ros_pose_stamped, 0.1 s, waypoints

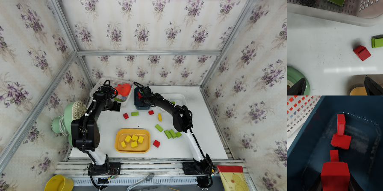R 515 53 61, 55 30 -78, 45 -89 -3, 31. L 369 287 141, 26 -1 -97, -5 -100 0, 89. Camera -123 64 889, 64 -1 -77, -1 -100 1
right_pose: {position: {x: 0.5151, y: 0.0534, z: 0.0609}, orientation: {x: -0.919, y: -0.215, z: -0.317, w: 0.089}}
right_gripper: {position: 0.0310}
left_pose: {position: {x: 0.3689, y: 0.2867, z: 0.1408}, orientation: {x: 0.991, y: -0.024, z: 0.129, w: 0.002}}
left_gripper: {position: 0.0894}

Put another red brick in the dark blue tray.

right_pose: {position: {x: 0.5143, y: 0.0535, z: 0.0475}, orientation: {x: -0.920, y: -0.217, z: -0.315, w: 0.084}}
right_gripper: {position: 0.0000}
left_pose: {position: {x: 0.3687, y: 0.2874, z: 0.1412}, orientation: {x: 0.991, y: -0.024, z: 0.130, w: 0.002}}
